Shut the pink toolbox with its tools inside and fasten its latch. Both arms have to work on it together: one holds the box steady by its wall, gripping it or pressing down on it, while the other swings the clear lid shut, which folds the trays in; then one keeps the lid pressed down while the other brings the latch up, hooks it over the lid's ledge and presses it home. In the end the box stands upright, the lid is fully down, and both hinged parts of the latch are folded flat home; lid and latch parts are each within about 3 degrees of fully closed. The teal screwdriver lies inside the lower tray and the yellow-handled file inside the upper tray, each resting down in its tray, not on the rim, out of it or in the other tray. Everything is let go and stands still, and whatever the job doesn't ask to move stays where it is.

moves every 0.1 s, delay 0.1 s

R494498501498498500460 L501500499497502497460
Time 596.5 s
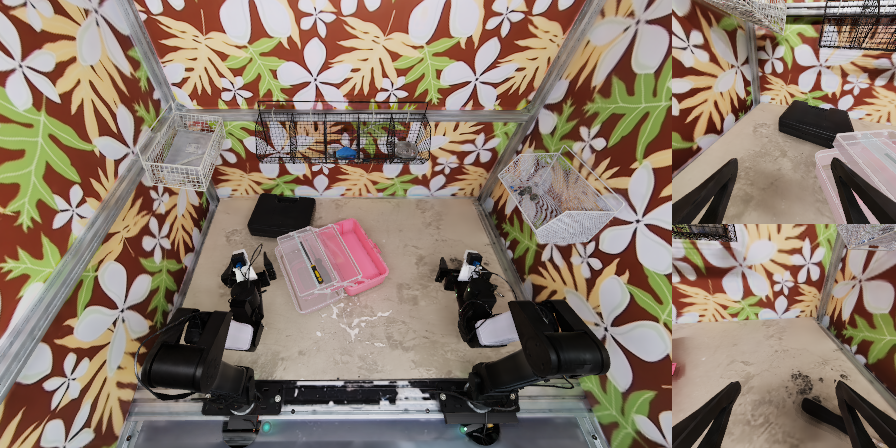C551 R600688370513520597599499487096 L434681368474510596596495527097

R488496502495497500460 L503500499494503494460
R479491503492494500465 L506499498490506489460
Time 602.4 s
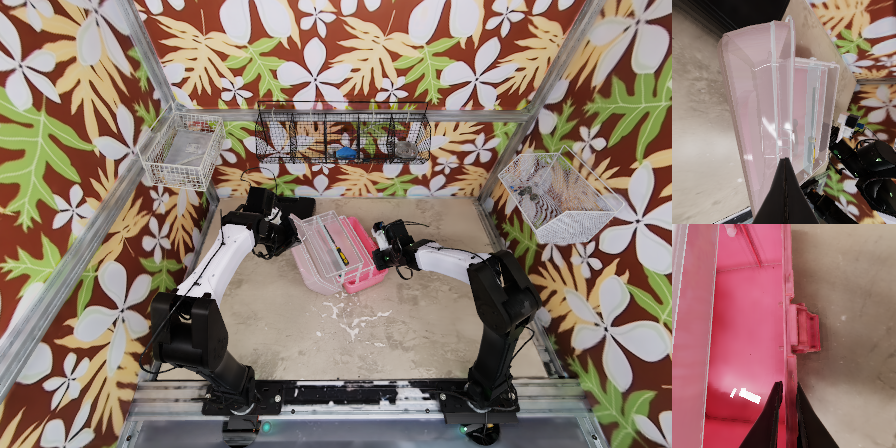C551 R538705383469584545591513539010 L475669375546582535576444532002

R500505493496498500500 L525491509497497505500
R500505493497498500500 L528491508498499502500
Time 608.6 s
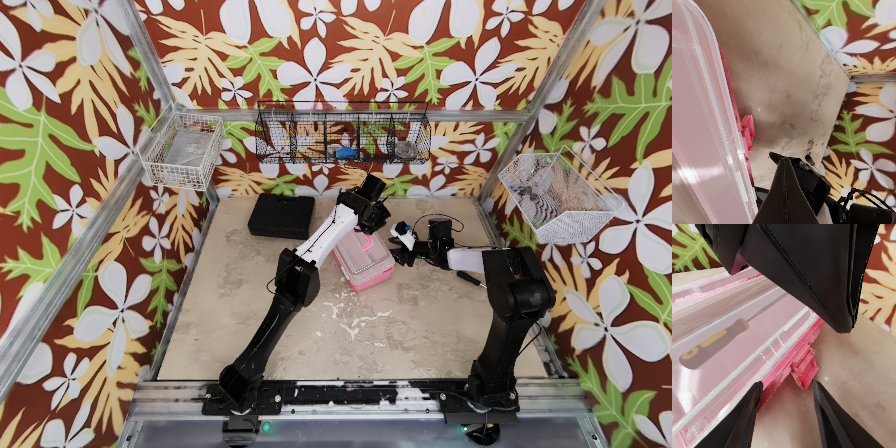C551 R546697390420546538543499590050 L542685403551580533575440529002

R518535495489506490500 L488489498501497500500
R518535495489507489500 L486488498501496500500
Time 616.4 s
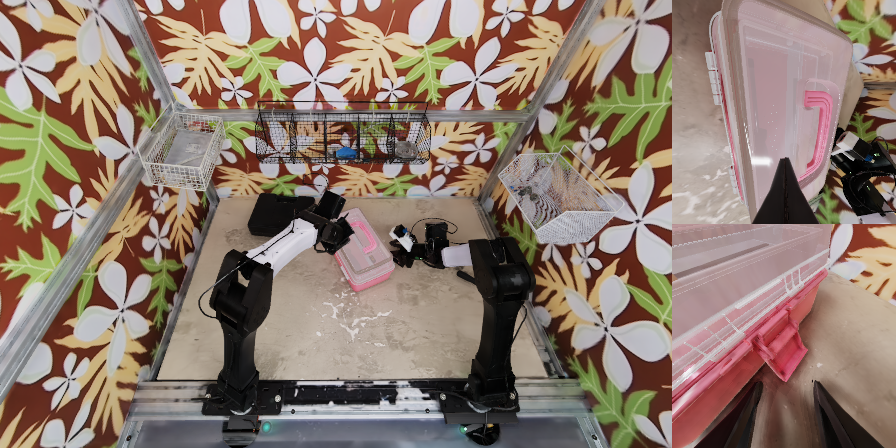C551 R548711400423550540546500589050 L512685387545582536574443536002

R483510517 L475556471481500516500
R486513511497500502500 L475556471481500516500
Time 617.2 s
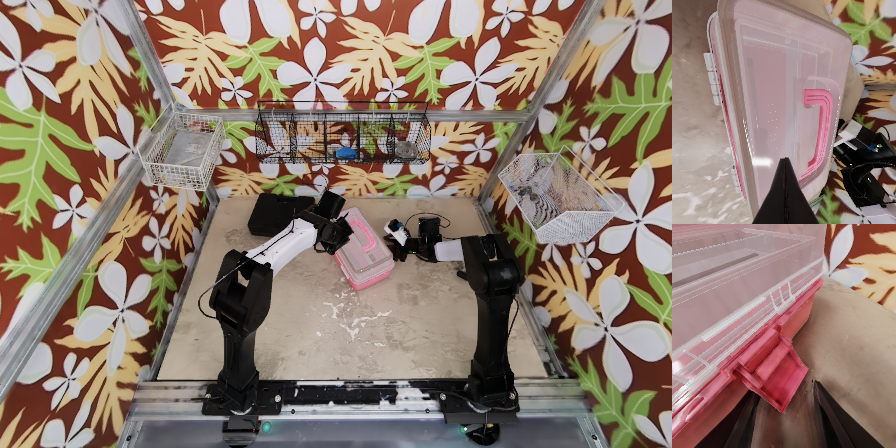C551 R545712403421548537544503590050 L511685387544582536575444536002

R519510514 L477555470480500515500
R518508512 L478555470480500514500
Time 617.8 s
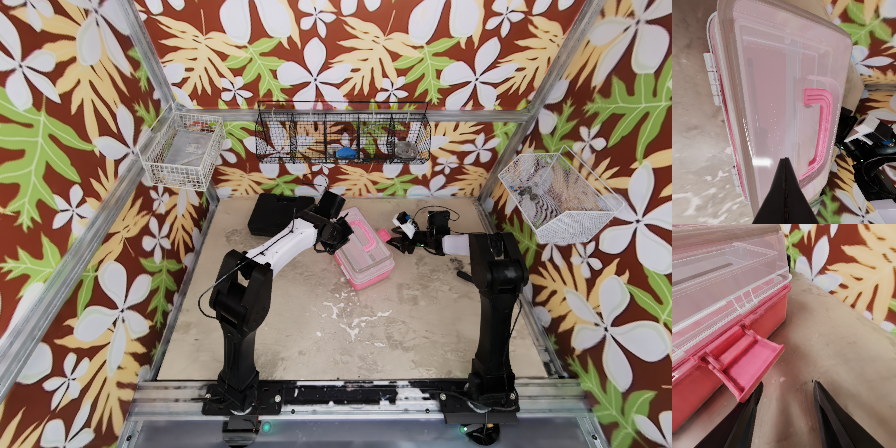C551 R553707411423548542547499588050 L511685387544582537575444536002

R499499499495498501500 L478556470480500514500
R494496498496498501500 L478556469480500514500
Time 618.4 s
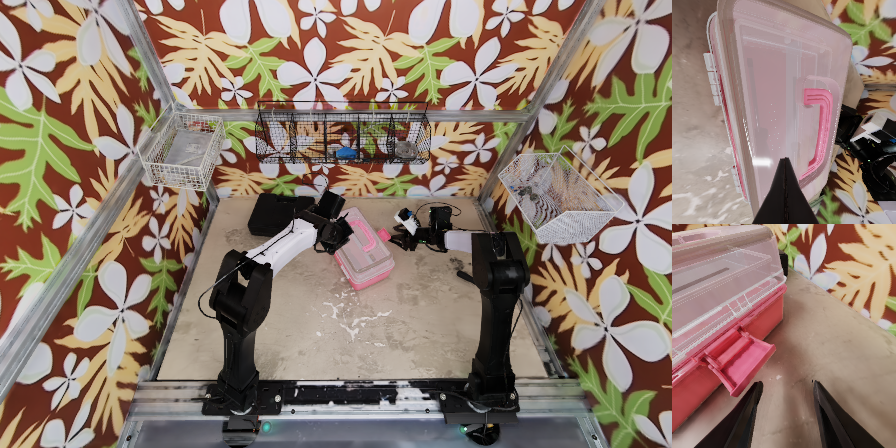C551 R552705411423549540547502588050 L511685387544582537575444536002

R476487495 L478555470480500514500
R479493496 L478555470480500515500
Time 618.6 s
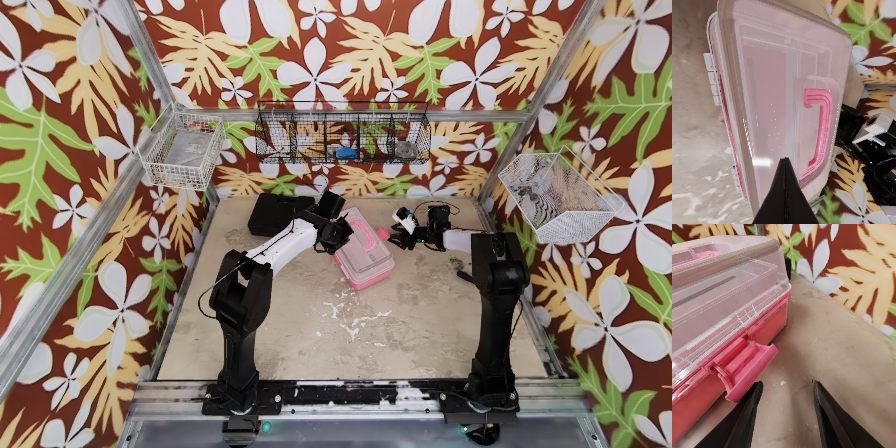C551 R549703410422549539545502589050 L511685387544582537575444536002

R484498497 L478556470480500515500
R488505498 L478555470480500514500
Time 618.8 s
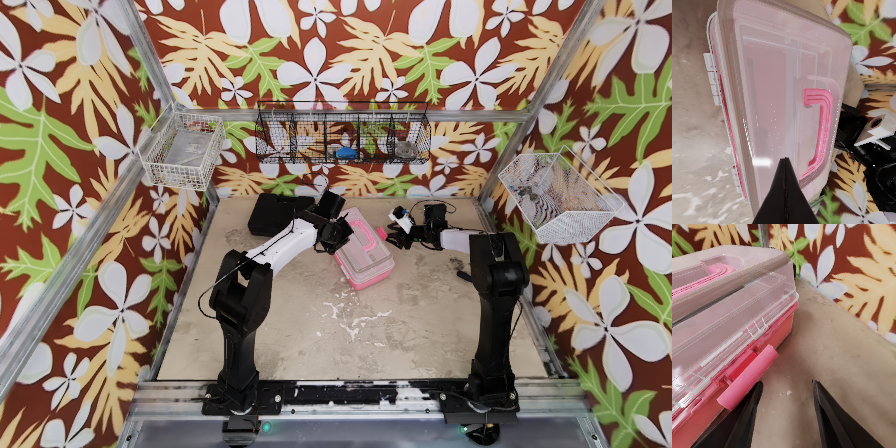C551 R547702410422549538545502589050 L511685387544582537575444536002

R489509497 L478555470480500514500
R489511496 L478555470480500515500
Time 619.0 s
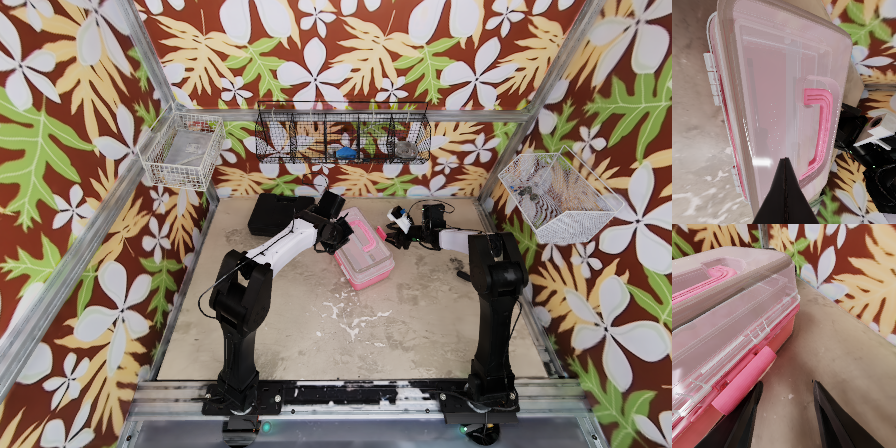C551 R546702410422549539545502589050 L511685387544582537575444536002

R488512496 L478556469480500515500
R488512495 L478555470480500515500
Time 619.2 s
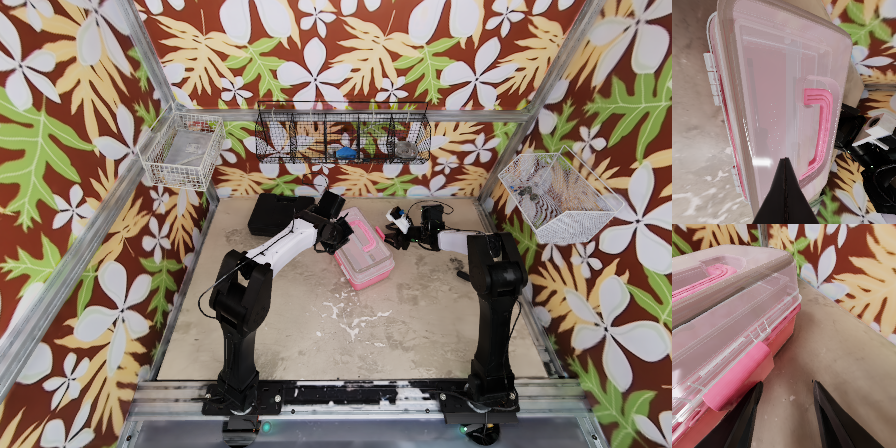C551 R545703410422549540546501589050 L511685387544582537575444536002

R487512494 L477555470480500515500
R487513493 L477556470480500515500
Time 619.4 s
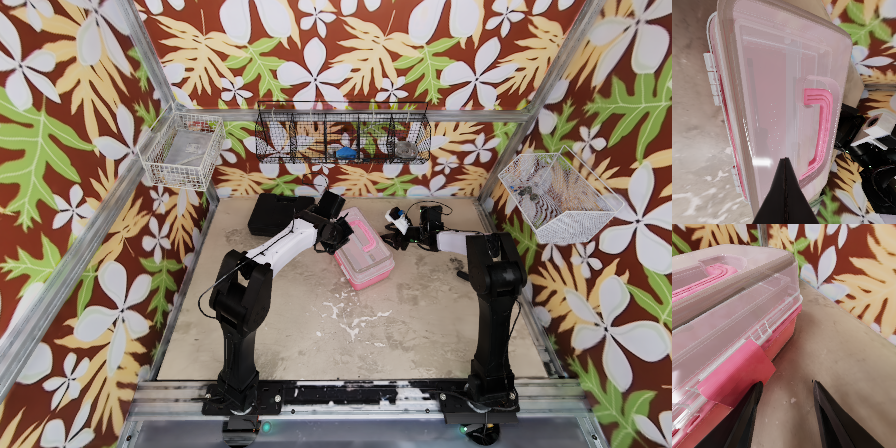C551 R544703409422548540546501589050 L511685387544582537575444536002

R488511494 L478555470480500514500
R487510494 L478555470480500514500
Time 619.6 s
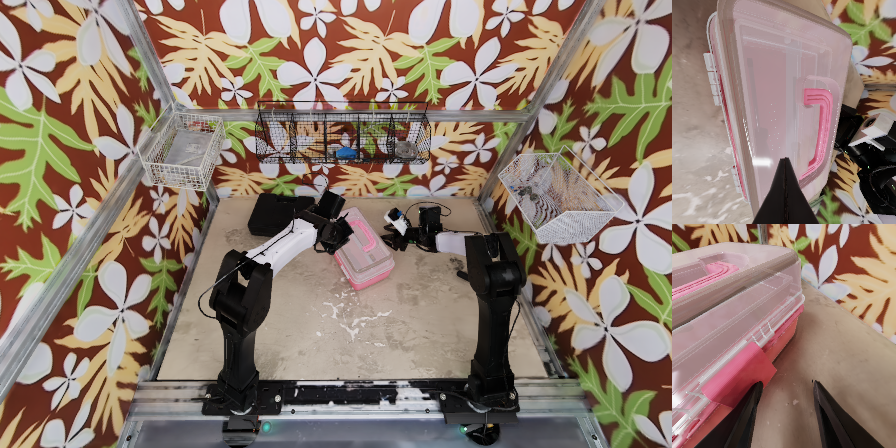C551 R544703409423548541547500589050 L511685387544582537575444536002

R488510493497499501500 L478556470480500515500
R488510493497499501500 L478556470480500515500
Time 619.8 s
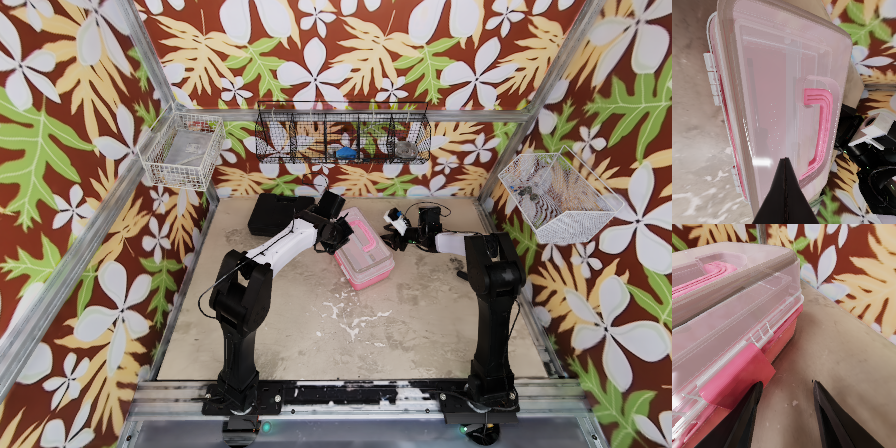C551 R544703410423548541547500588050 L511685387544582537575444536002

R488510492497498501500 L478555470480500515500
R488510492497498501500 L478555470480500514500
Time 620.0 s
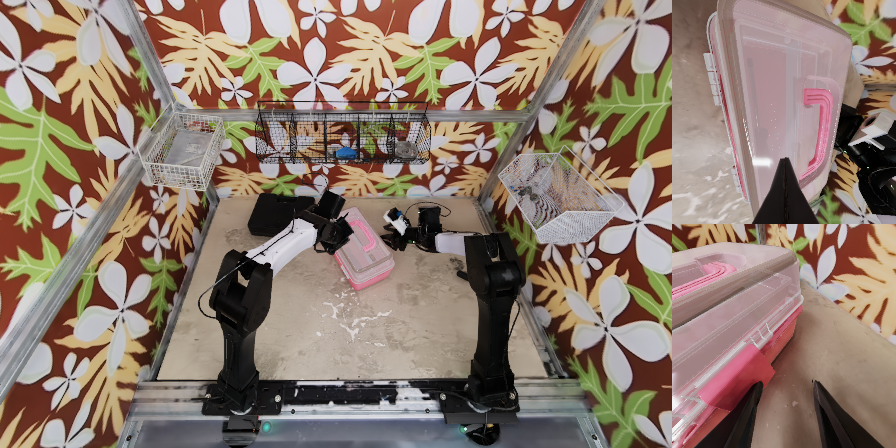C551 R544703410423548541547500588050 L511685387544582537575444536002

R489510492497498501500 L478555470480500514500
R488510492497498501500 L478556470480500515500
R489510492497498501500 L478555470480500515500
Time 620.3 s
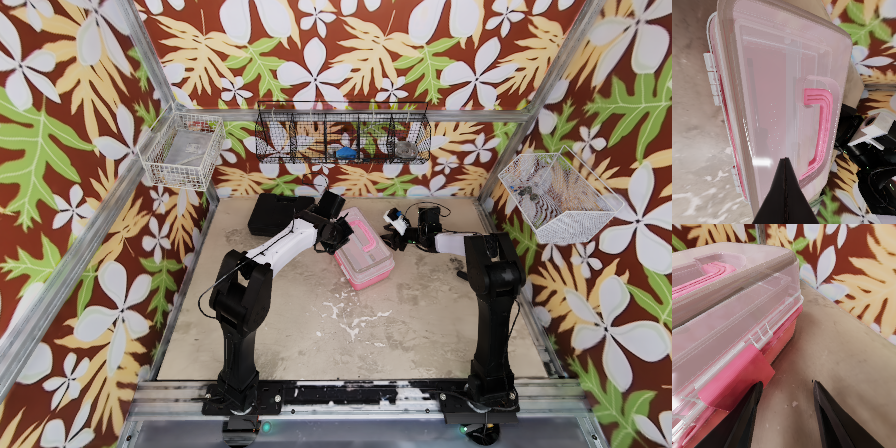C551 R544704410423548542548500588050 L511685387544582537575444536002

R490509492497498501500 L478555470480500515500
R491508493497498501500 L478555470480500514500
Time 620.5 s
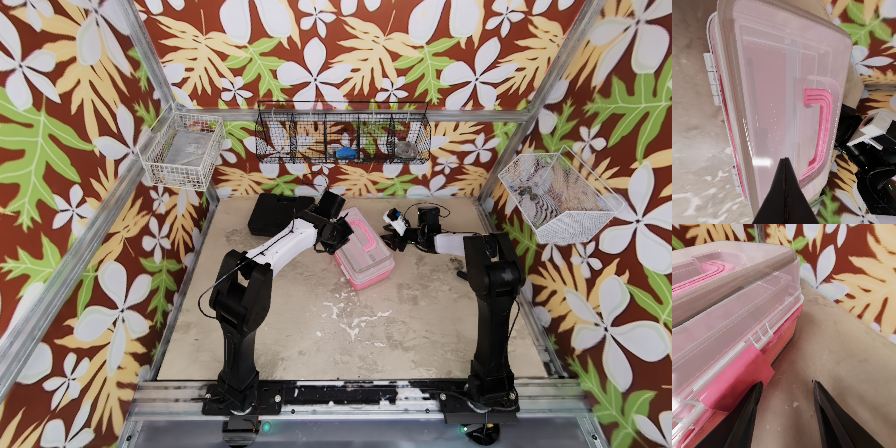C551 R543704409423548542548500588050 L511685387544582537575444536002

R492508493497497501500 L478555470480500514500
R492507493497497501500 L478556470480500515500
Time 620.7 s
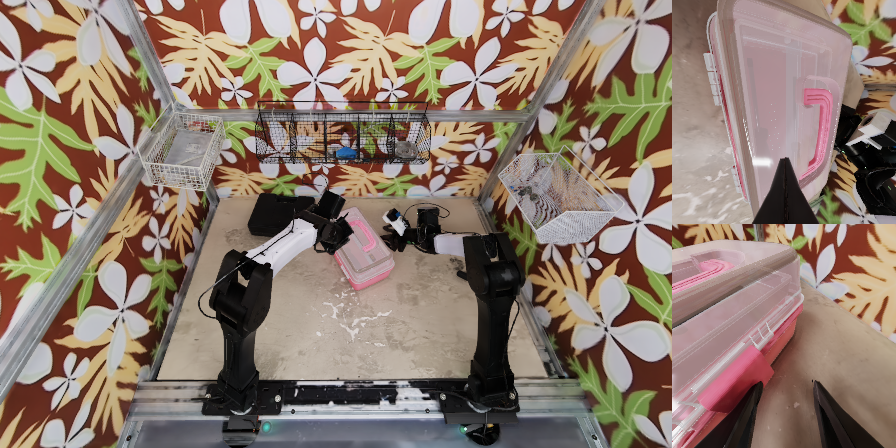C551 R543704409424549542549500587050 L511685387544582537575444536002

R493507493497497501500 L478555470480500515500
R493506494497497501500 L478555470480500514500
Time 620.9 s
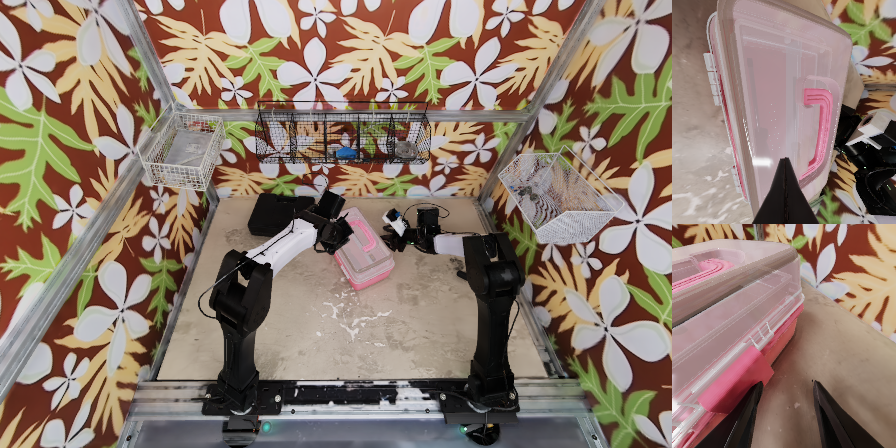C551 R543704409424549542548500587050 L511685387544582537575444536002

R494506494497497501500 L478555470480500514500
R494505494497497501500 L478555470480500515500
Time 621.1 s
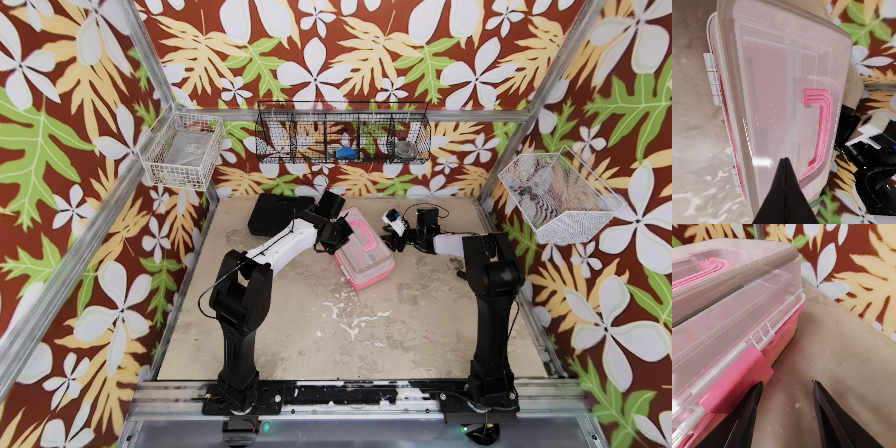C551 R543705409424549542548500588050 L511685387544582537575444536002

R495504495498497501500 L478555470480500514500
R499502497 L478556470480500514500
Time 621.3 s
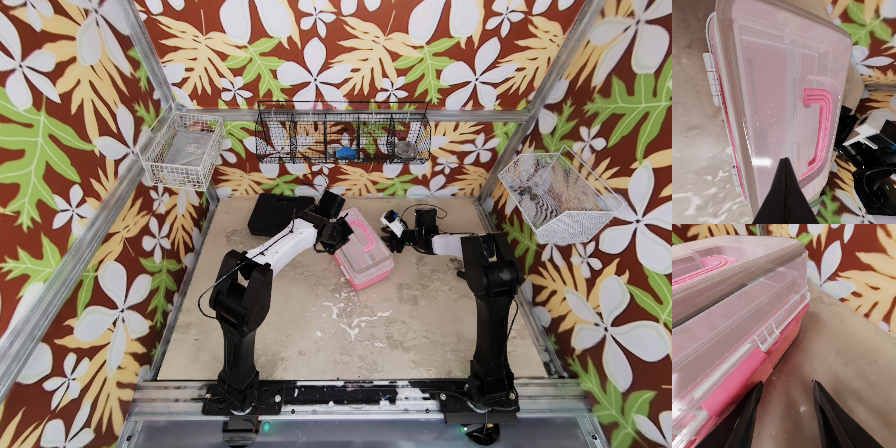C551 R541705408423549541547501588050 L511685387544582536575444536002

R500502497 L478555470480500514500
R499504498 L476560467478500516500
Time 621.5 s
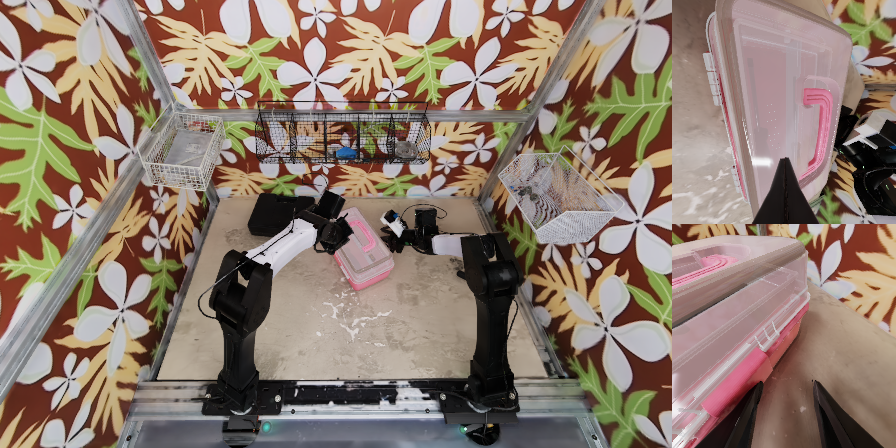C551 R541705408423549541547501588050 L511685387544582536575444536002

R499504498 L476560467478500516500
R499504498 L476560467478500515500
R499503497 L476559467478500516500
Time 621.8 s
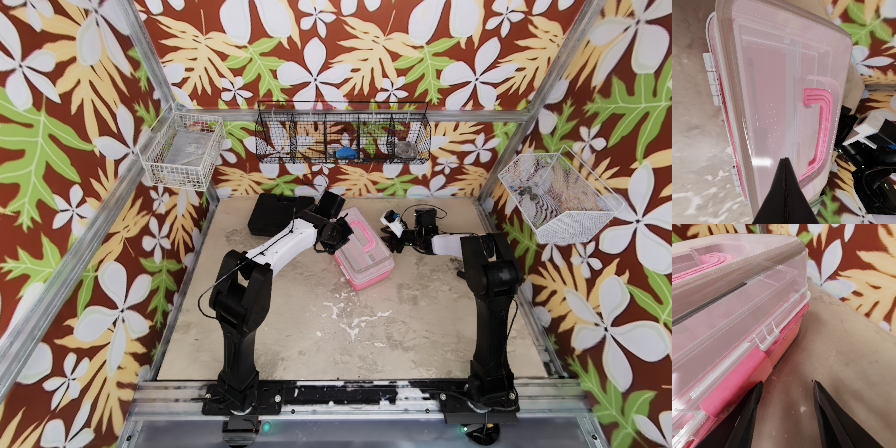C551 R541706408423549541547501588050 L511685387544582536575444536002

R499502497 L476560467478500516500
R499501498 L476559467478500515500
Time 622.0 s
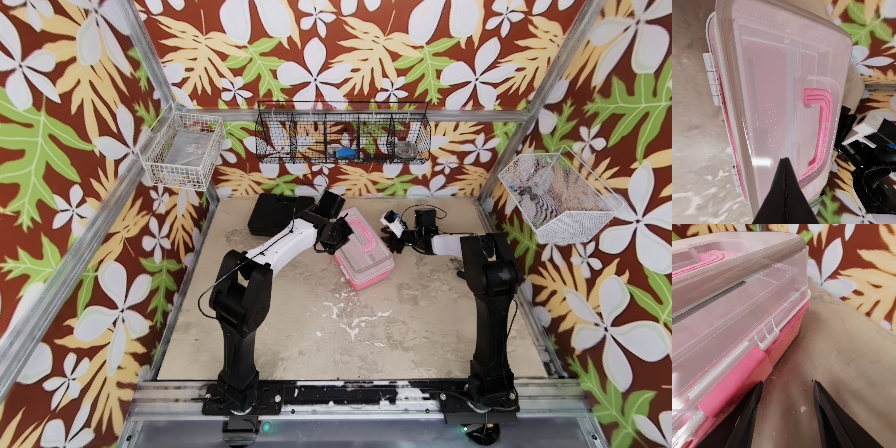C551 R541706408423549541547501588050 L511685387544582536575444536002

R498503498 L474563464477500517500
R498503498 L474563464477500517500
R498503498 L474563465477500516500
R498502498 L474563465477500516500
R498501498 L474563465477500517500
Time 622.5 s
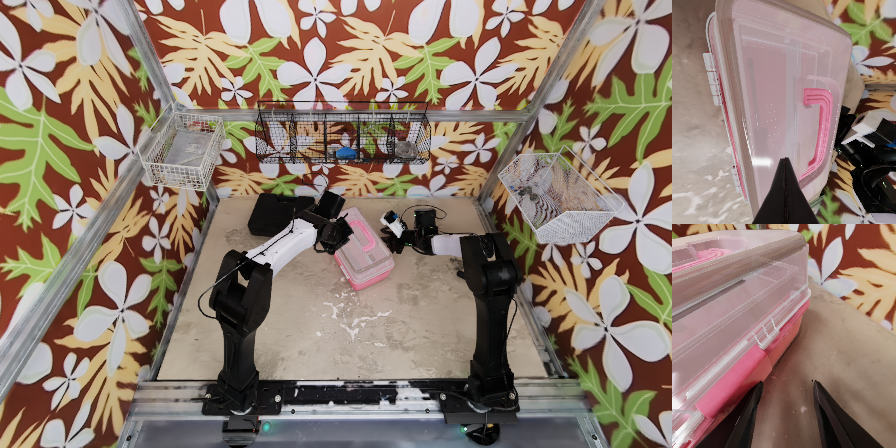C551 R541706408423549541547501588050 L511685387544582536575444536002

R499501498 L475563464477500517500
R499501498 L474563464477500517500
R498501498 L474563465477500516500
R498501498 L474563465477500516500
R498501498 L474563465477500517500
R498501498 L474563465477500517500
R498501498 L474563464477500516500
R498501498 L474563465477500516500
R499501498 L474563465477500516500
R500500500500500500500 L500500500500500500500
hold
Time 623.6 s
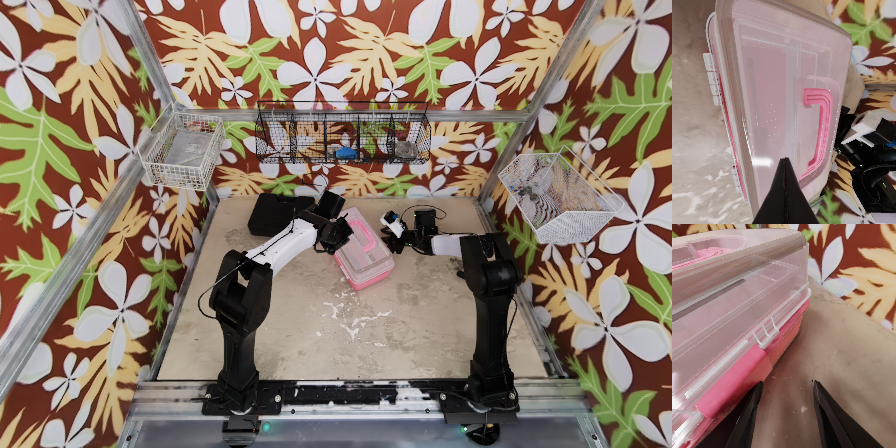C551 R541707408423549540547502588050 L511685387544582536575444536002

L499503499
R502500501 L499504498
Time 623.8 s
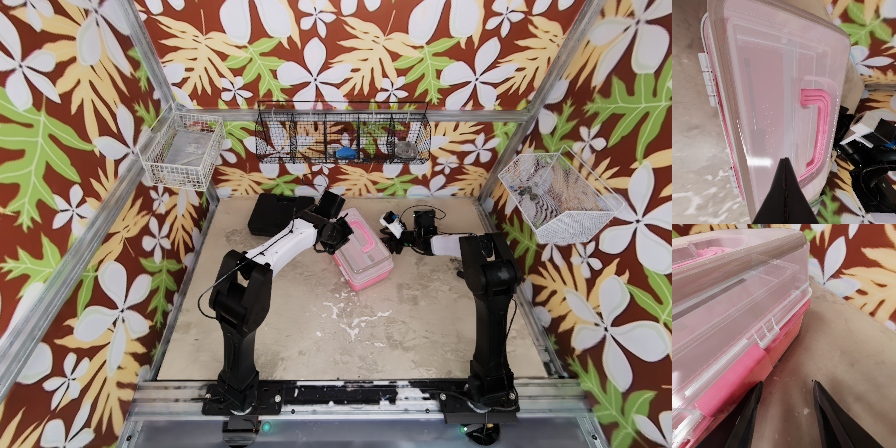C551 R539707407422549538545503589050 L511684387544582537575444536002

R507499505 L499504498
R509499506501503499500 L499504498
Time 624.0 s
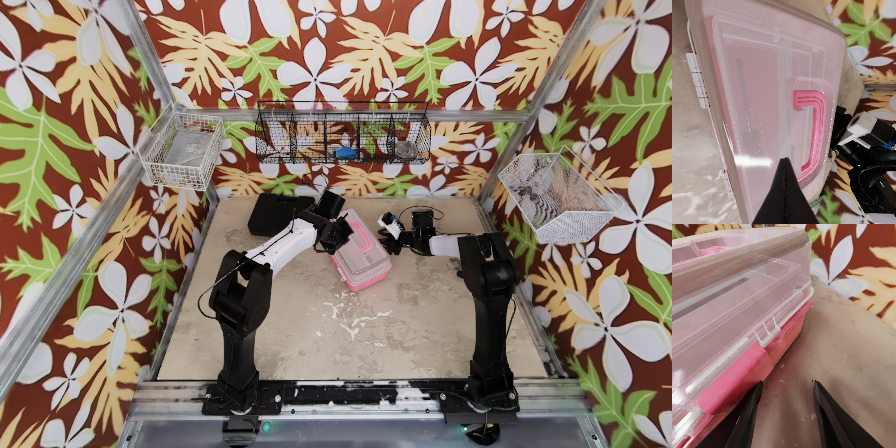C551 R539707407421549538545503589050 L511684387544582537575444536002

R509499506501503499500 L498504498
R512498507501503499500 L498504498
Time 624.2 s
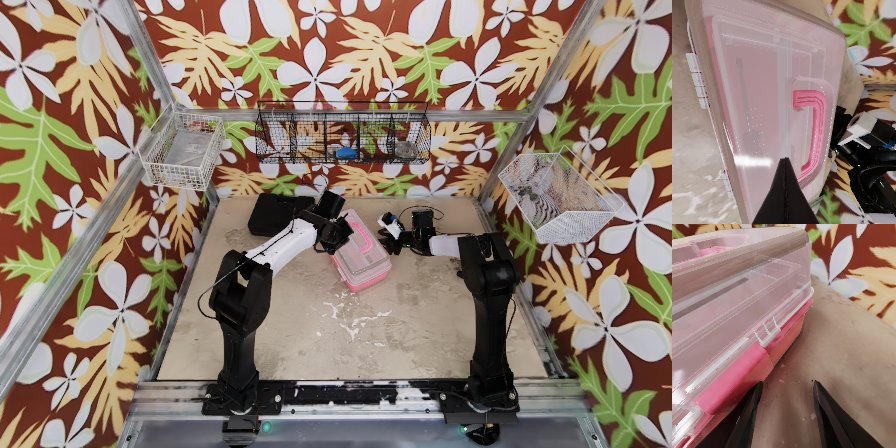C551 R539707407421549538545503589050 L511684387544582537575444536002

R516497509501503499500 L499504498
R520493509 L500500499
R526488510502502499500 L501496500
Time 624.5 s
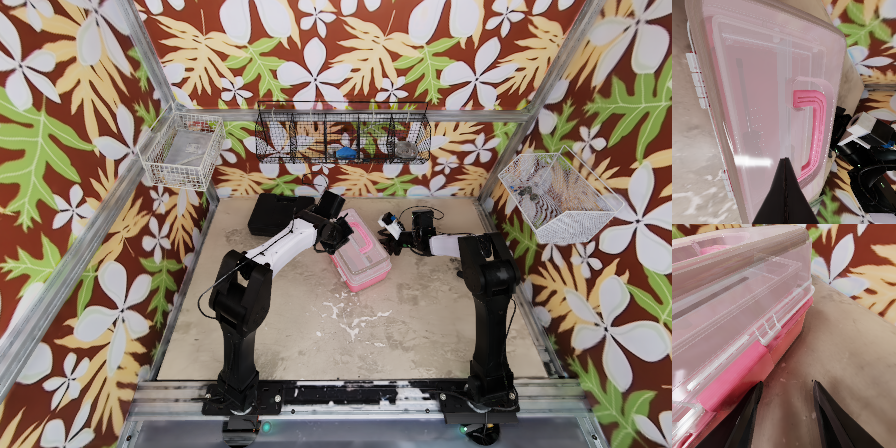C551 R540707406421550536544505590050 L511684387544582537575444536002

R530480511503503498511 L500483499
R530474510504502497511 L499469500
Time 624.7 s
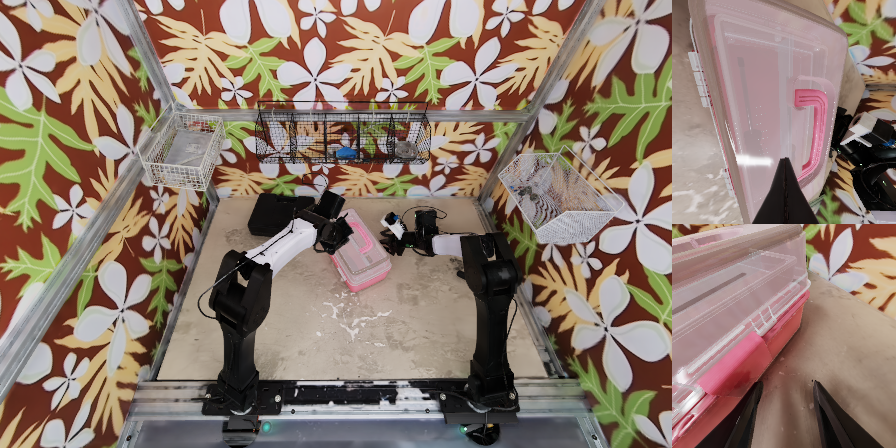C551 R544708406421551535545508589057 L511682386543583535575445537002

R528466506504502495506 L494459500500500500540
R527456504505501494500 L490456497500500500540
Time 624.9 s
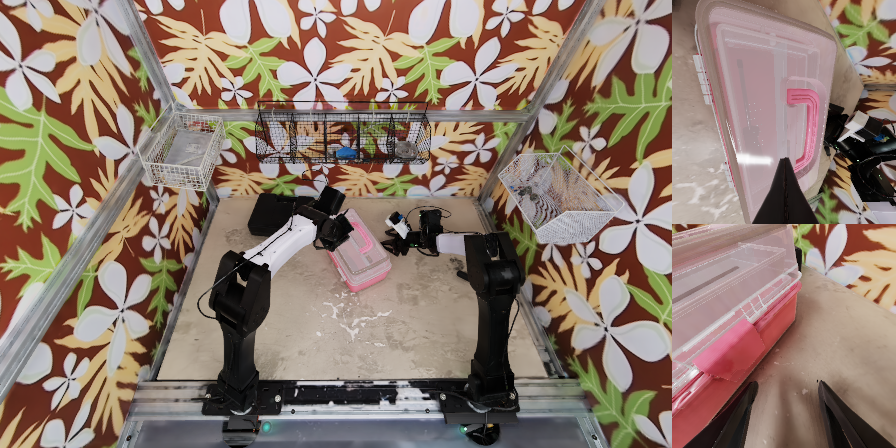C551 R547708406422552534546510588060 L511678387543583536575445536021

R523452504506501494500 L486462492499500500540
R520454506507501494500 L484467492499500500520
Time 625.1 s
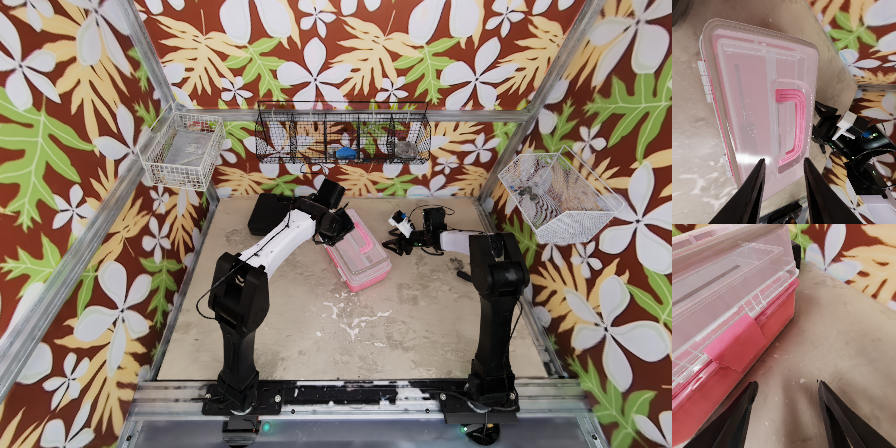C551 R550704405423554534546509589060 L509672386543583536575445537050

R517463505506502494500 L486472493500501500510
R516472503505502495500 L490477494
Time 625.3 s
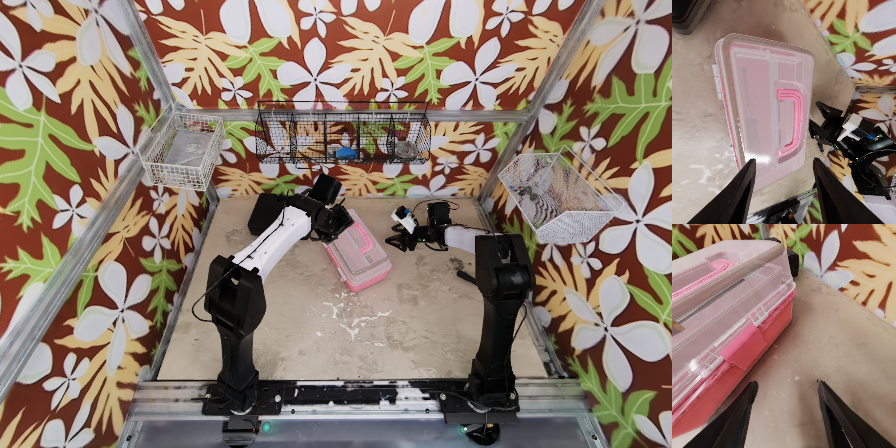C551 R551700405423555533545509589060 L506668385542583536575446539060

R515475504505502495500 L493481495
R516474507506503495500 L495482496
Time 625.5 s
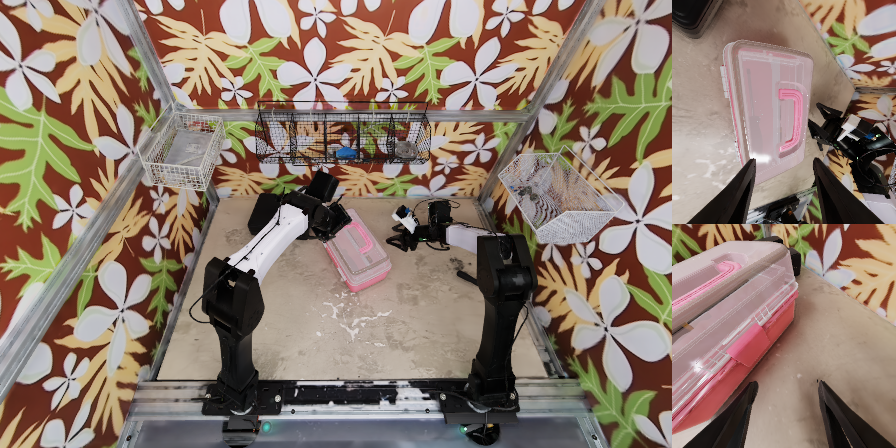C551 R551700404424556532545510589060 L505667384541584535575447539060

R515471509507503495500 L495482497
R515469510508503495500 L495481498502502499500
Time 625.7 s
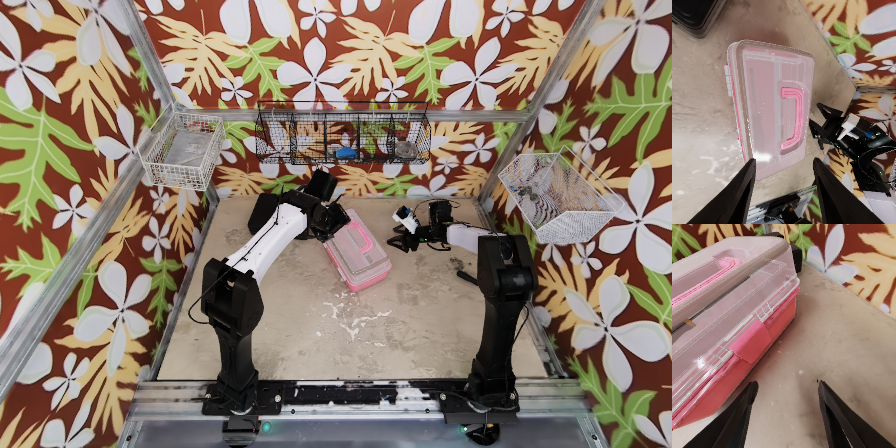C551 R552700403424557531544511589060 L504666384541584535575447539060

R515469511509503495500 L495481498502502499500
R515470510509503495500 L495480498503502498500
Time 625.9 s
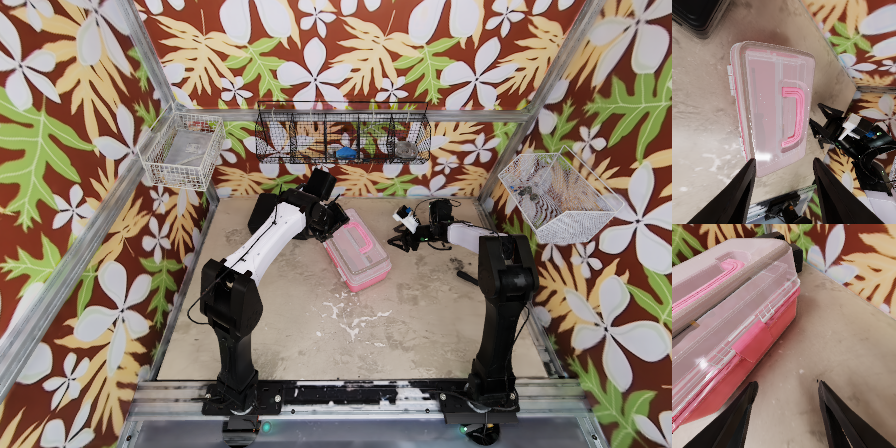C551 R552699403424557531544511589060 L504665384541584535575447539060

R515472510509504495500 L496483499503502498500
R514474511508504495500 L498485499502502498500
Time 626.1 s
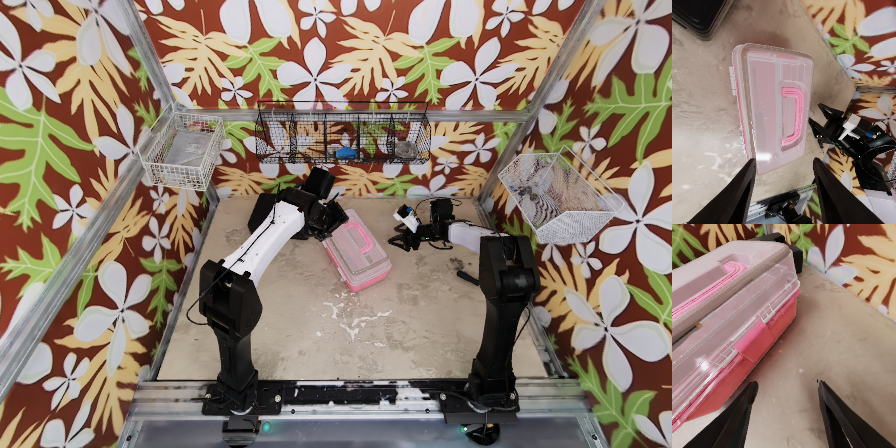C551 R552698403424557531544511589060 L503663383541584535575447539060

R514474512509504495500 L500488500502502499500
R514476512508504495500 L501490501502503499500
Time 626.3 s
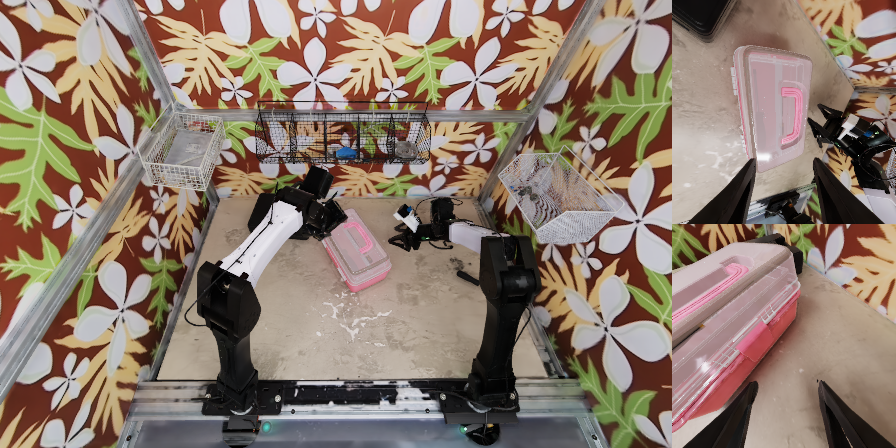C551 R552697403424558531544511589060 L502662383541584535575447539060

R514476512509504495500 L501491501502503499500
R514476513509504496500 L501492502502502499500
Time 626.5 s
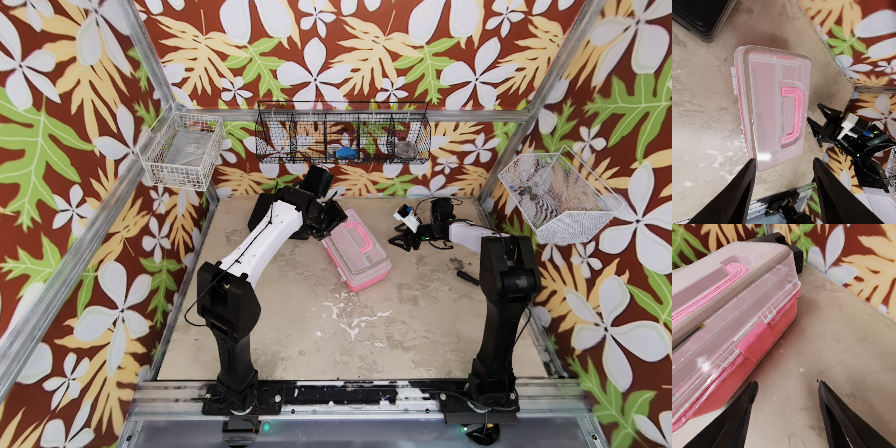C551 R553697403425558531545510589060 L503662383541584535575447539060

R512478512509503496500 L501494502
R507485509506502497500 L501496502
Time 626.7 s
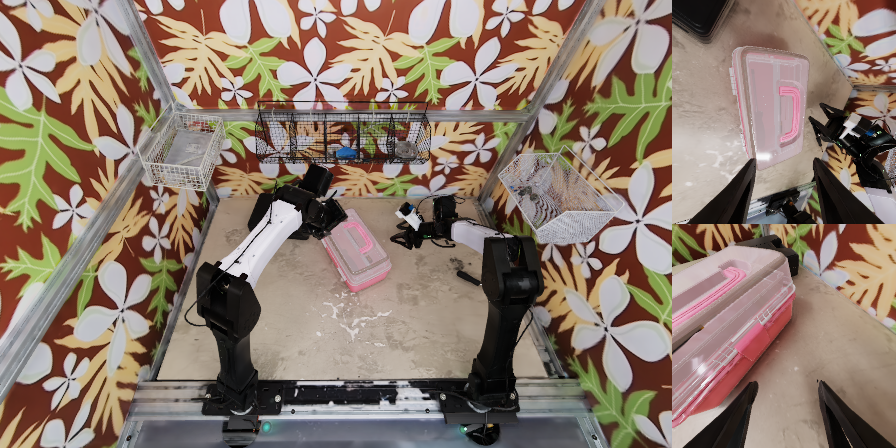C551 R555693405426558536547505588060 L503661383542583536575446537060

R502495504503501498500
R500503500
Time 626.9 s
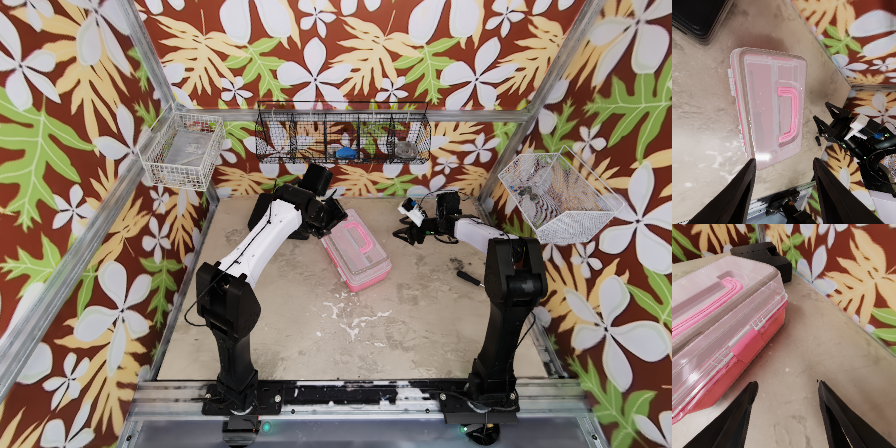C551 R556690406428558538547501588060 L503660383542583536575446537060

R499505499
R498504498
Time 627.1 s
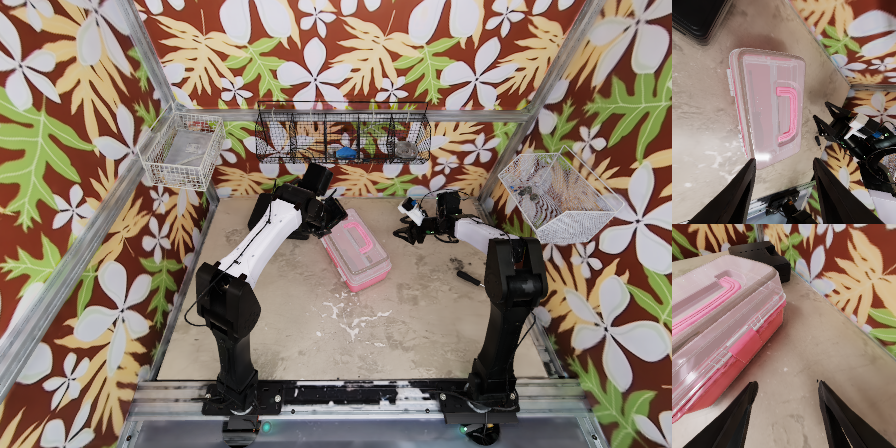C551 R556690406428558538548501588060 L503660383543583536575445537060

R498504498
R498504498
R498504498
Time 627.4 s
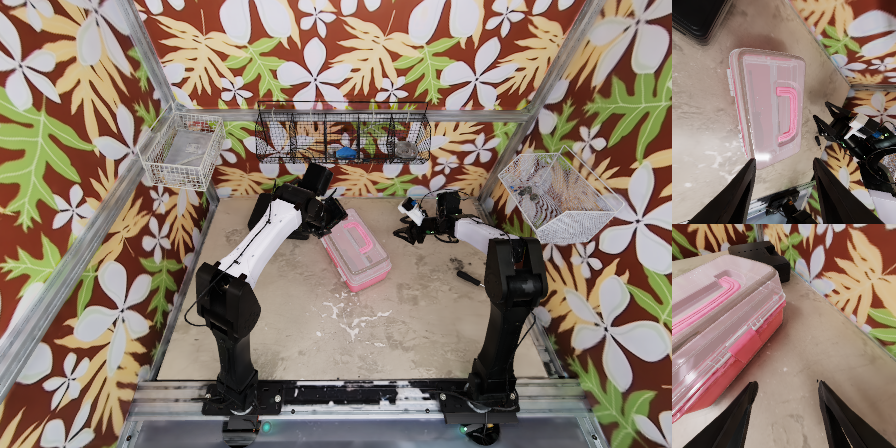C551 R556690406428558539548501588060 L503660383543583536575445537060

R498504498
R499504498
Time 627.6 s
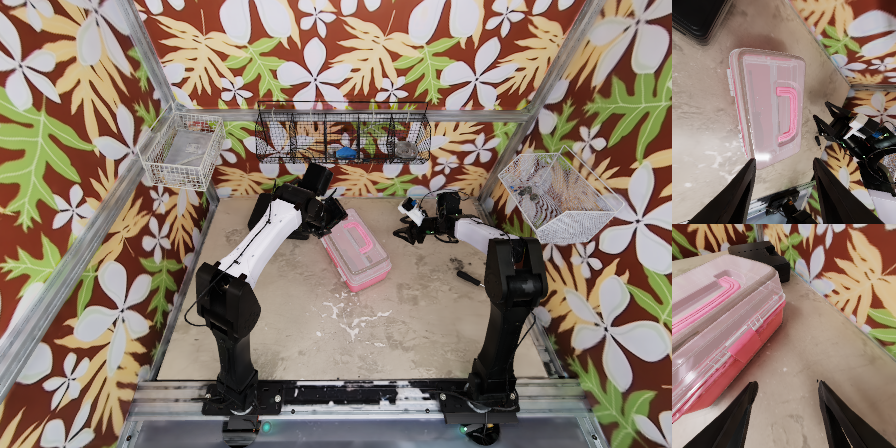C551 R556691406428558539548501588060 L503660383543583536575445537060

R499503499
R500502499
